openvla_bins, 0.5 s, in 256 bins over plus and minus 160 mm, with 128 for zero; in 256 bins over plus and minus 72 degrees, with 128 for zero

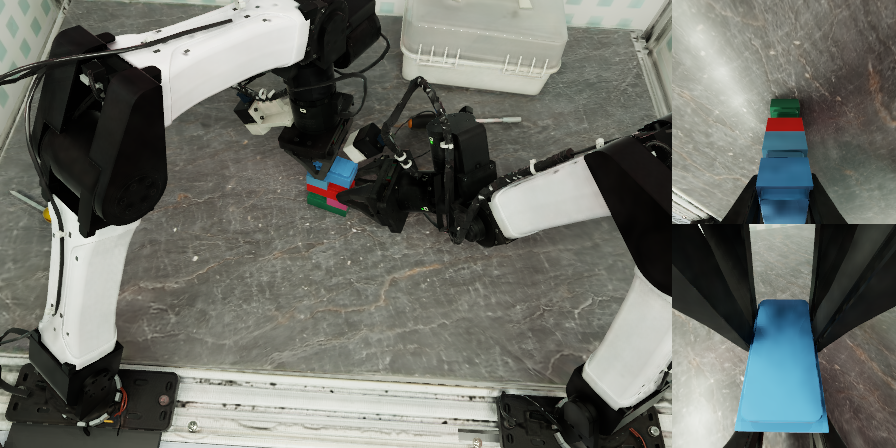R 20 -50 776, -84 -6 54, 37 -80 48, 31. L -18 -86 744, 8 54 84, 38 -80 47, 31. Camera 700, 3 -50 -87

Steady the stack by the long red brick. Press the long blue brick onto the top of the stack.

128 128 128 128 128 128 0 131 130 128 127 129 128 0
